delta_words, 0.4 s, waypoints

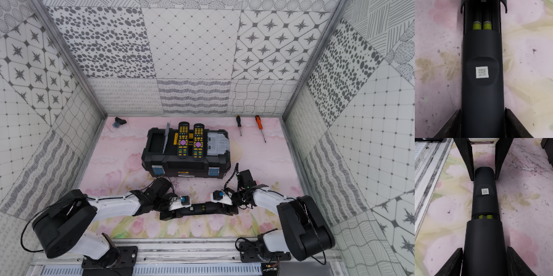R 59 851 265, -79 61 -6, -7 2 100, 49. L -104 881 254, 59 80 4, 8 0 -100, 47. Camera 896, 2 80 60, 100 -2 0

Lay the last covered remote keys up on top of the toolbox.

R right 1 down 18 away 2 tipaway 1 close 20 L right 0 tipaway 0 close 17
